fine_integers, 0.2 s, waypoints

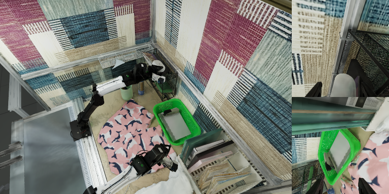R 441 -215 233, 79 18 -59, -53 -29 -80, 52. L 644 239 399, 98 9 -16, -14 -18 -97, 55. Camera 199 -425 1152, 27 54 -80, 90 -44 0
44132,-21477,23309,-19386,13007,-8123,5247,64382,23914,39948,-15024,11529,-11828,5543

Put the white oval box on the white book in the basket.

44222,-21430,23366,-19333,13093,-8055,5302,64424,25483,39274,-15495,10930,-11149,5564
